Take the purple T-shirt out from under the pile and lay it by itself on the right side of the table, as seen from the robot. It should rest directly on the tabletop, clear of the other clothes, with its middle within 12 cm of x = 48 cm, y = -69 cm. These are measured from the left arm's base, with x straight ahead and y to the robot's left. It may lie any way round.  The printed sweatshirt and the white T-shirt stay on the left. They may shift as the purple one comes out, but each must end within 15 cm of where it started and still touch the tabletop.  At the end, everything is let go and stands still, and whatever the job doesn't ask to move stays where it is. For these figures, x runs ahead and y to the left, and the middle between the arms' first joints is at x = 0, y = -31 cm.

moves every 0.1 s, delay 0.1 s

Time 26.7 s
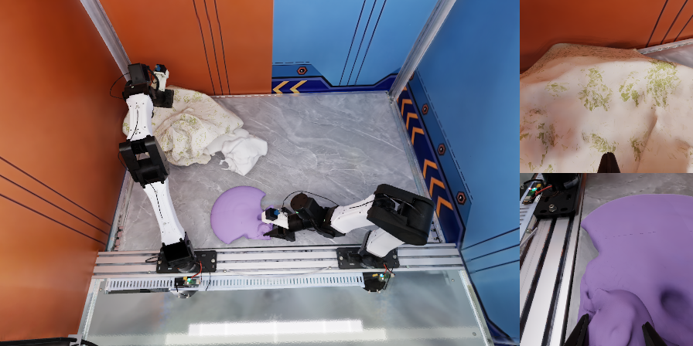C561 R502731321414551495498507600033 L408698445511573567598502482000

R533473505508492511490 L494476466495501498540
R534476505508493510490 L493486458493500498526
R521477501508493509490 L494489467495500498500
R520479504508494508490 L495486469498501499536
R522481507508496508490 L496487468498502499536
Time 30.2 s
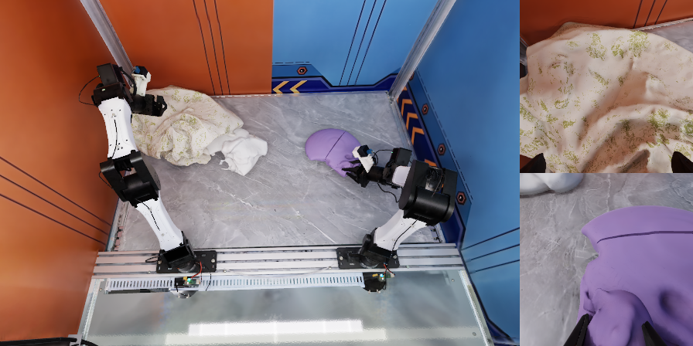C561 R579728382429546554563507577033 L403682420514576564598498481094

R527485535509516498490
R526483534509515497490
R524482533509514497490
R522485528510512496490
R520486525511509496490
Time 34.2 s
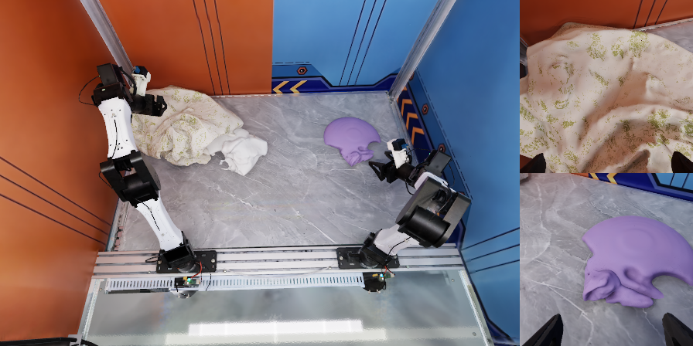C561 R605714382452545576585499553074 L403682420514576564598498481094

R497492500502496503500
R499491502502497502500
R499490502503497502500
R500492502502498502500
R500497501
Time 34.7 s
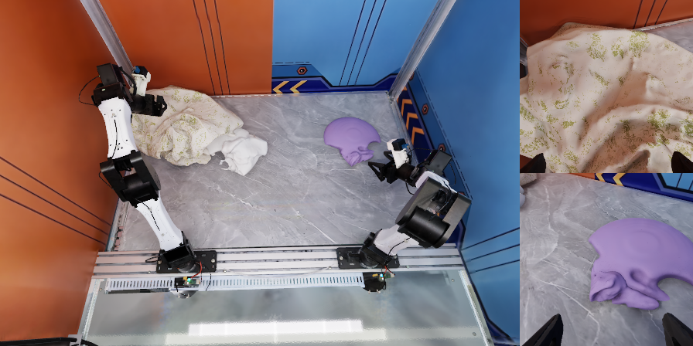C561 R604712381449543575583500556074 L403682420514576564598498481094

hold
hold
R501502500
R501502500
R501502500
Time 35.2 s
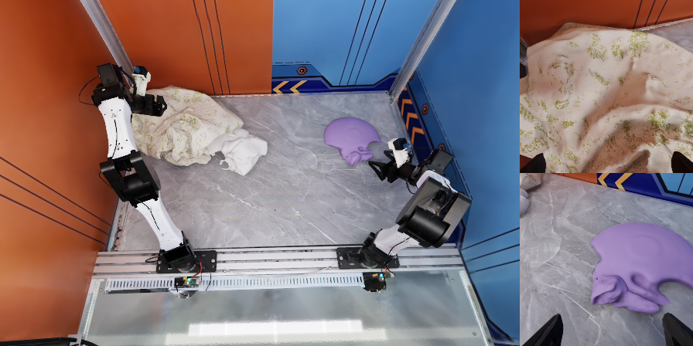C561 R603712381448542574582501557074 L403682420514576564598498481094

hold
hold
hold
hold
hold
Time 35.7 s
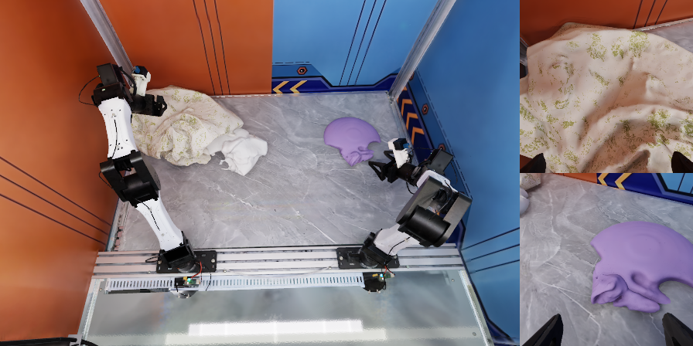C561 R604712381448543574582502557074 L403682420514576564598499481094

hold
hold
hold
hold
hold
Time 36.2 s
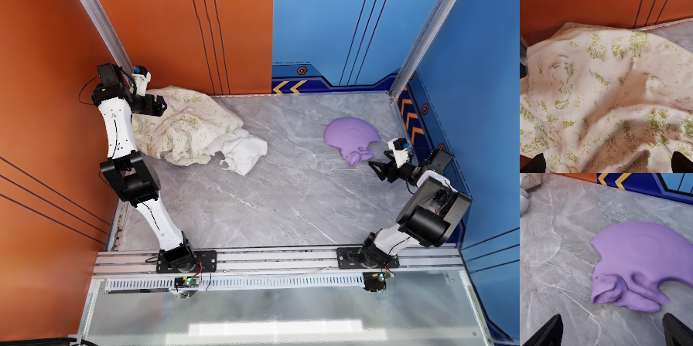C561 R604712381448543574582502557074 L403682420514576564598499481094

hold
hold
hold
hold
hold
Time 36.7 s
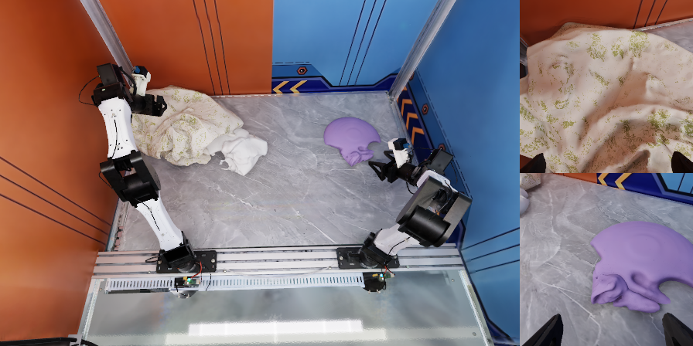C561 R604712381448543574582502557074 L403682420514576564598499481094

done
